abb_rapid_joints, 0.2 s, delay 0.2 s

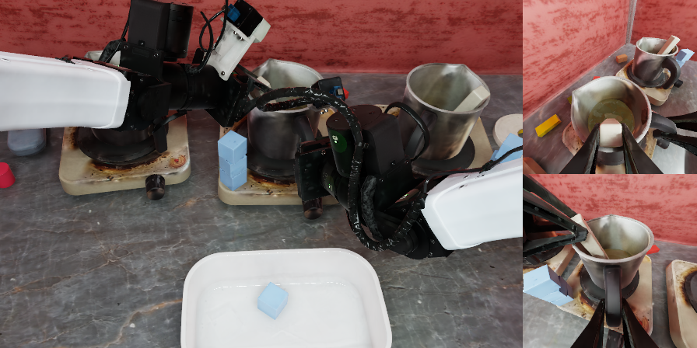R joints 40 101 46 29 18 10, 396 -50 121, 86 29 -41, 32 -95 0, 17. L joints -23 109 72 9 26 13, 464 24 173, 55 -72 -42, -80 -60 -1, 23. Camera -85 29 599, 67 -2 -74, 0 -100 2
T_ROB_R: MoveAbsJ [39.6,100.6,45.7,29.2,18.4,9.7], vmax, fine, tool0;
T_ROB_R: g_MoveTo 17.3;
T_ROB_L: MoveAbsJ [-23.0,109.4,72.4,9.1,26.4,13.4], vmax, fine, tool0;
T_ROB_L: g_MoveTo 22.9;

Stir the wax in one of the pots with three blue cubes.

T_ROB_R: MoveAbsJ [39.6,100.6,45.7,29.2,18.2,9.5], vmax, fine, tool0;
T_ROB_R: g_MoveTo 0.0;
T_ROB_L: MoveAbsJ [-22.8,109.7,72.5,7.9,26.6,13.7], vmax, fine, tool0;
T_ROB_L: g_MoveTo 0.0;
